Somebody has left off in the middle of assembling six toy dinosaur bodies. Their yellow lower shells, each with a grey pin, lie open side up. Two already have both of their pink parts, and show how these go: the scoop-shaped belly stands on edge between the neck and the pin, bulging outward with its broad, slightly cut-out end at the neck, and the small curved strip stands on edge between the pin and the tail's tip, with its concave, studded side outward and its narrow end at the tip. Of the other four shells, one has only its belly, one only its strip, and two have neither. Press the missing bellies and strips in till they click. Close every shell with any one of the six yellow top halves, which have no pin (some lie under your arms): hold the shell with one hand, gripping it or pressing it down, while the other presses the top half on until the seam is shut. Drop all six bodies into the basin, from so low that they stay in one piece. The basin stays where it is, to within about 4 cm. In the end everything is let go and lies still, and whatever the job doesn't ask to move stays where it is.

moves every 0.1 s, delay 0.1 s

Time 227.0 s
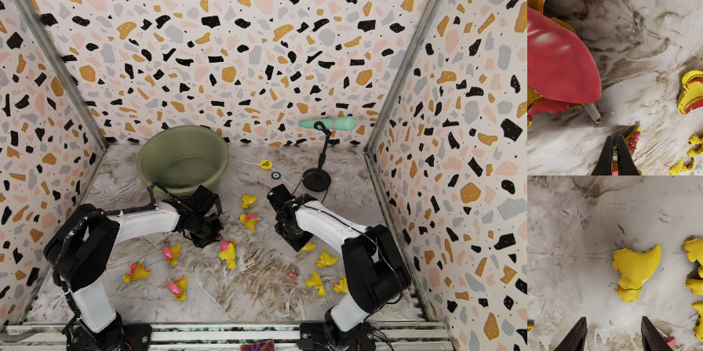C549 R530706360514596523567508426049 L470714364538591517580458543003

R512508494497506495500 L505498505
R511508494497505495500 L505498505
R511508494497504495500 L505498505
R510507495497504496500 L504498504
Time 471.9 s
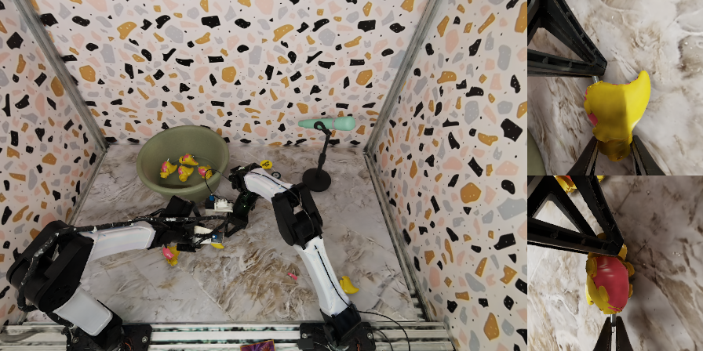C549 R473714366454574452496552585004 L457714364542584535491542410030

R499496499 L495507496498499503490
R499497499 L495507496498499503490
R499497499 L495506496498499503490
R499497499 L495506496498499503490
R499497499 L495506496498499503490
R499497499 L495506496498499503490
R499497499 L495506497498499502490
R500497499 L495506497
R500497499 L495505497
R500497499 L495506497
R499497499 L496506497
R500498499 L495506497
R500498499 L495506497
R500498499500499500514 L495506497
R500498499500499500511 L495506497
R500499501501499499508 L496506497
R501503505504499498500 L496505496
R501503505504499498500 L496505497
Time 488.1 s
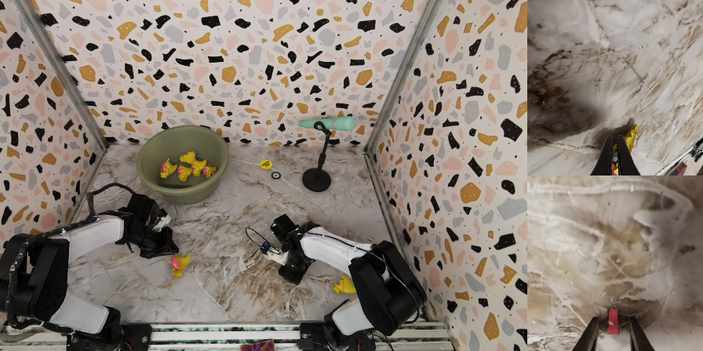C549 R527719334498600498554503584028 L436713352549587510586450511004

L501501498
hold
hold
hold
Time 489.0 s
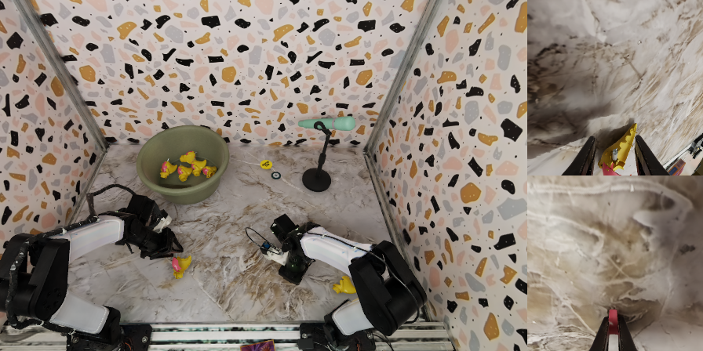C549 R527719334498600498554503584008 L437713351550586509585449511035

R500500500500500500492
R500501500500500500492
R502497497498501500492 L498497497499500501500
R504494494497501499492 L497494493497500501500
R500487500500505500492 L495486494495496500500
R496481505503509501492 L495478497495491499500
R485476511511517507492 L506467501492481496500
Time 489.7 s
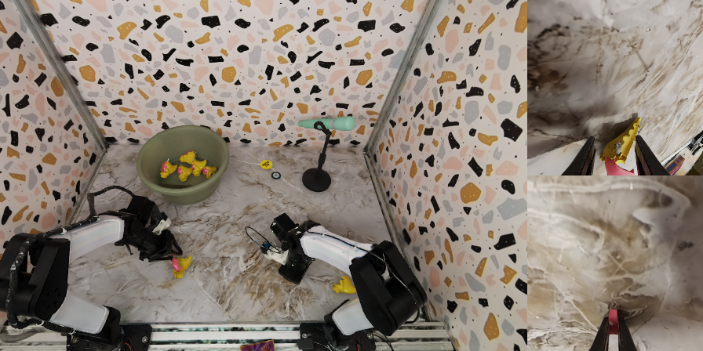C549 R527717334499600498556503583008 L436713348549587505586451514035

R475473512517524512492 L517461500488472493500
R460473509520531521492 L538458491480464489507
R450474508523536528492 L554458482473459486507
R443477506519539536492 L564457477468458484500
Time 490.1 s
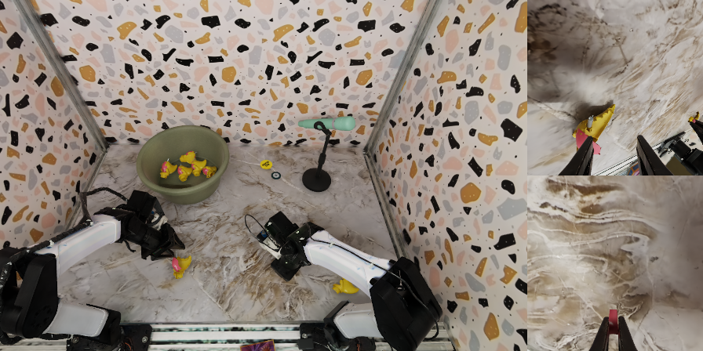C549 R518709336487598515570498572008 L442704347552585507578450538040

R440477506516540543492 L565456478466457484500
R438473510511540550492 L561460484469461485500
R436468511507537556492 L557464488473466486500
R436463511501533559492 L545476494480475489500
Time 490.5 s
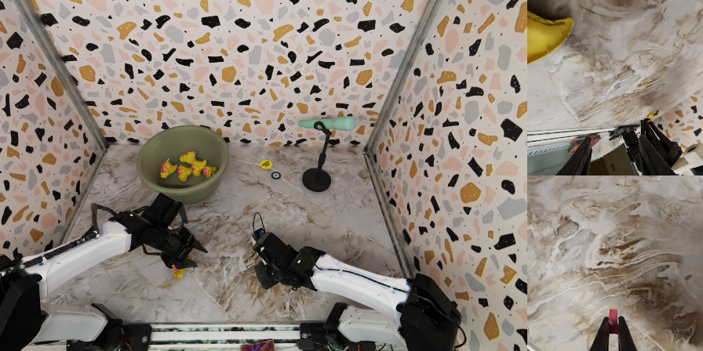C549 R502704334462586536586518548008 L462695338559581500555460573042

R436459510498529562492 L535485498486482492500
R443464508494524557492 L523493501491489494500
R450469506492520552492 L516497503494493496500
R463476507493515540492 L510495504498495497500
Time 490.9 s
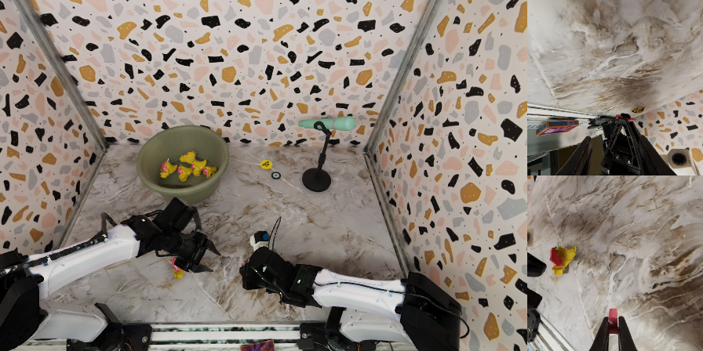C549 R487701333438564545578558524008 L471693335563578497541470586042

R472480507496511531492 L508494503499497497500
R481478508499507523492 L506493503500498497500
R487478507502505518492 L505493504500498497500
R491479506503503513492 L505493503500499497500
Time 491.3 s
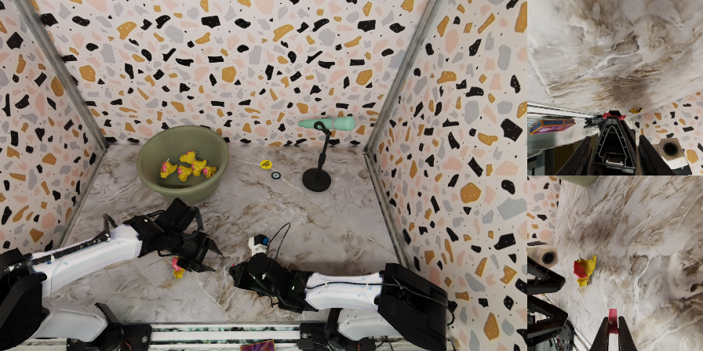C549 R480701333430554547565575511008 L472694335563577497539471587042

R494483505504502510492 L504494503
R496485505504502508492 L504494503
R496486504504502508492 L504494502
R496487504503502507492 L503495502
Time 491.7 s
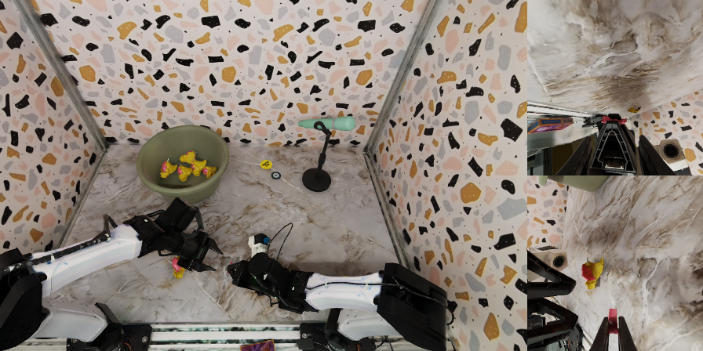C549 R479699334428551548562578511008 L473693336564577498538471588042

R497489503503501506492 L502496501
R497490503502501504492 L501498501
R499494501502500503492
R499496501
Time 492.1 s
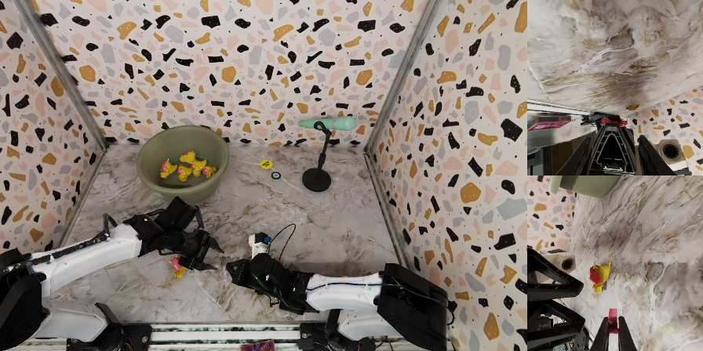C549 R478697335427546550558580512008 L473692336565576498538470588042

hold
hold
hold
hold
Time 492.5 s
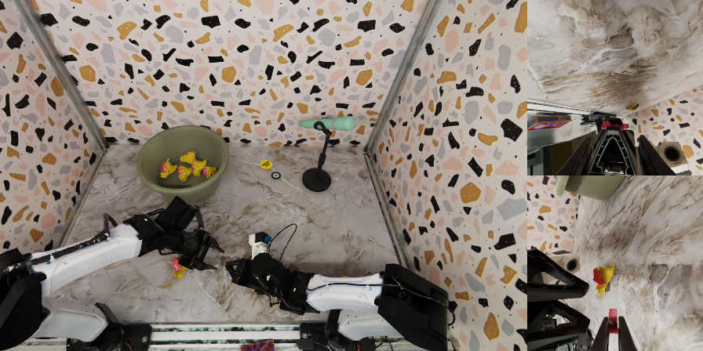C549 R478696335426544550557581512008 L473692336565576498538470588042

L504500502502499499500
L508500504503498497500
L511505503503497497500
L511512500502498498500
L507518497
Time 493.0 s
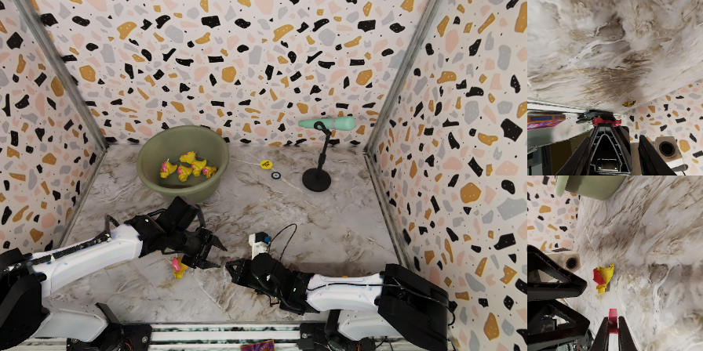C549 R478696335426544550557581512008 L476690337568573500536466587042

L504521497
L501517499500498502500
L499514500500498503500
L497512501500498503500
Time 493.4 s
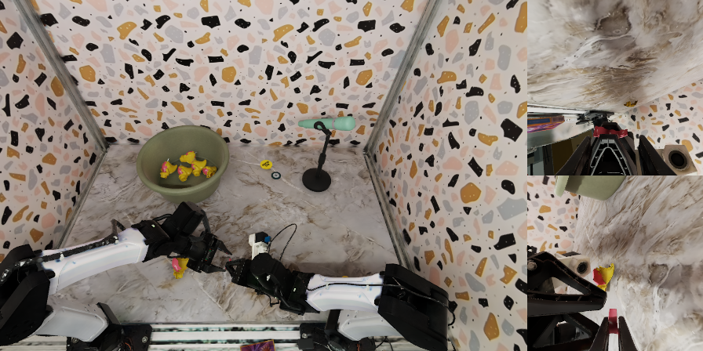C549 R478696335426544550557581512008 L479694335569572499536467587042

L496510500500498503500
L495509500500498503500
L495509500501498503500
L495509500501498503500
